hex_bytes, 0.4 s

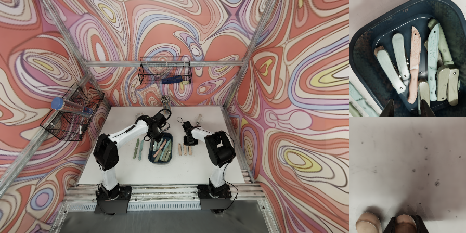R 108 880 449, 0 98 18, 100 0 1, 22. L -126 776 429, 7 99 12, 89 -1 -46, 28. Camera 896, -1 77 64, 100 1 0

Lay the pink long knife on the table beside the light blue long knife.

7FD8118058008008009A58568807FA7E4800848B25
